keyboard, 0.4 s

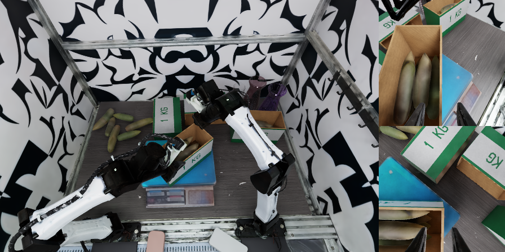R 33 665 491, -32 87 37, 74 -1 67, 29. L -46 670 313, 59 62 52, 65 1 -76, 36. Camera 959, -1 82 57, 100 1 0

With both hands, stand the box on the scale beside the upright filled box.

R> x1 L> x1
